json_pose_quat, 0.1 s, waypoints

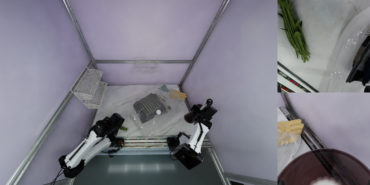R 221 -487 233, 69 -51 -52, -60 -80 -1, 89. L 115 227 168, 38 -20 -90, 77 -47 43, 93. Camera -122 71 901, 63 -1 -78, -1 -100 0
{"right": {"position": [0.221, -0.487, 0.233], "rotation": [0.150, 0.826, -0.276, 0.468], "gripper": 0.089}, "left": {"position": [0.115, 0.227, 0.168], "rotation": [0.187, 0.850, 0.477, 0.121], "gripper": 0.093}}

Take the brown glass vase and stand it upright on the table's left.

{"right": {"position": [0.230, -0.481, 0.311], "rotation": [0.135, 0.817, -0.202, 0.523], "gripper": 0.078}, "left": {"position": [0.121, 0.230, 0.190], "rotation": [0.187, 0.872, 0.426, 0.154]}}
